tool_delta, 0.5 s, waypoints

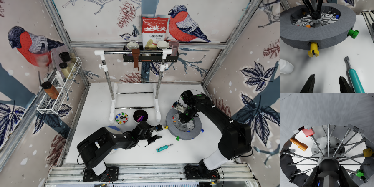R 310 764 389, -1 100 1, 77 0 64, 32. L 141 803 309, 86 45 23, 24 5 -97, 38. Camera 894, 1 77 63, 100 -1 0

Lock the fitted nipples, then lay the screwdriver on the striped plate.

R485528499499500474468 L475557493508499492501
